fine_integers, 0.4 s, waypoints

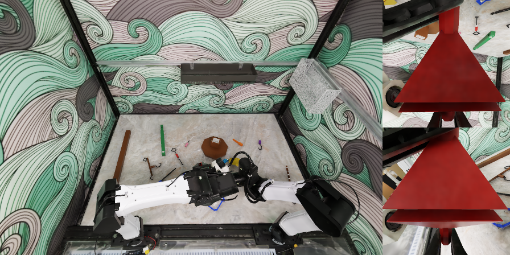R 162 4 155, -13 98 -13, 87 6 -49, 12. L 207 30 248, 86 3 -51, -13 98 -15, 17. Camera -135 75 876, 65 -1 -76, -1 -100 1
16240,403,15543,-14447,-9809,-6831,1249,20750,3025,24785,-2293,20944,-864,1672

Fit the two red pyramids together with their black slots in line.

16240,406,15565,-14440,-9814,-6836,0,20623,3011,24540,-2209,20773,-797,0
